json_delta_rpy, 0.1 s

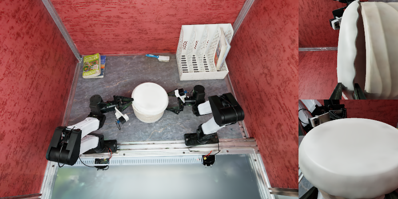R 206 -116 136, 9 99 -8, 99 -9 -4, 89. L 203 93 189, 23 -97 -4, -1 4 -100, 14. Camera -198 18 957, 46 -3 -89, -8 -100 -1

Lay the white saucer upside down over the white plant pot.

{"right": {"position": {"x": 0.3, "y": 0.9, "z": 2.2}}, "left": {"position": {"x": -0.4, "y": 1.7, "z": -0.1}, "grip": 0.12}}
